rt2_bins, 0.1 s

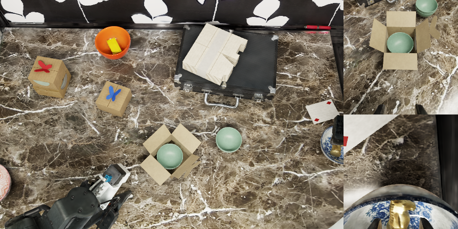R 307 -445 49, 1 0 -100, -26 -96 -1, 37. L 155 128 158, 55 -52 -65, -69 -72 0, 30. Camera -1 -3 939, 40 2 -92, 1 -100 -2

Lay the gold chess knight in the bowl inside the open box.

0 128 128 127 128 128 128 155 128 128 128 128 128 128 171
